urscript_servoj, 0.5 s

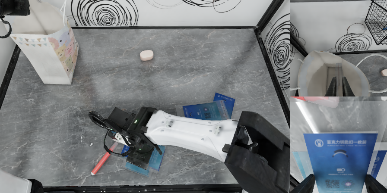R joints 61 111 72 -52 -1 -8, 162 -5 32, -2 0 -100, 93 -36 -2, 79. L joints 4 97 102 -34 6 3, 503 329 357, 87 -4 -48, -4 -100 1, 10. Camera 3 1 721, 47 -1 -88, 0 -100 1
servoj([1.0648, 1.9336, 1.2603, -0.9107, -0.0162, -0.1448]) # right
rq_move(39) # right
servoj([0.0612, 1.6997, 1.7783, -0.5861, 0.1046, 0.0510]) # left
rq_move(227) # left

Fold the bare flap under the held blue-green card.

servoj([1.0695, 1.9400, 1.2561, -0.9156, -0.0230, -0.1461]) # right
rq_move(4) # right
servoj([0.0607, 1.7271, 1.7821, -0.5914, 0.0606, 0.0394]) # left
rq_move(255) # left
